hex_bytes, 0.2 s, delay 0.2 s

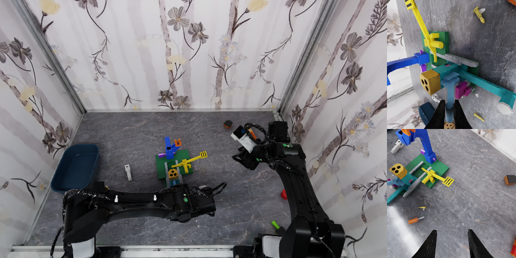R 169 687 442, -54 71 45, 64 -1 77, 36. L -60 794 344, -15 71 69, 16 71 -69, 9. Camera 903, 0 77 64, 100 0 0

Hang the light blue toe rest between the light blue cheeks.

8008008008008008009617FF7AA7DC83D81D7E8FFF
